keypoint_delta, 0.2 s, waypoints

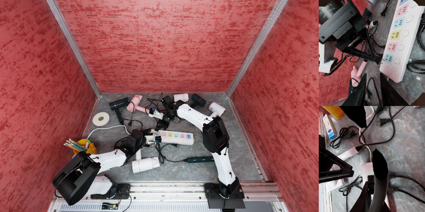R -10 775 441, -56 82 -11, 27 30 92, 13. L -56 765 399, 46 45 77, 20 79 -58, 31. Camera 877, 0 78 62, 100 0 0

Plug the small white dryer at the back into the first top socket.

R486479476541531539531514518 L492512488481518493507523487
